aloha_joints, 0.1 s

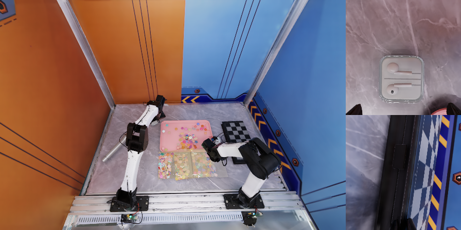R joints 31 101 42 -30 63 5, 286 -308 37, 46 -76 -46, 13 -45 88, 8. L joints -16 141 128 -60 -17 -43, 537 202 61, 35 22 -91, 50 -87 -1, 85. Camera -142 63 887, 66 0 -75, -2 -100 -2
[-0.285, 2.460, 2.240, -1.046, -0.293, -0.756, 0.93, 0.540, 1.761, 0.724, -0.515, 1.095, 0.092, 0.09]

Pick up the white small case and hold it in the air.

[-0.275, 2.472, 2.223, -1.013, -0.288, -0.740, 0.91, 0.533, 1.701, 0.741, -0.574, 1.094, 0.074, 0.03]
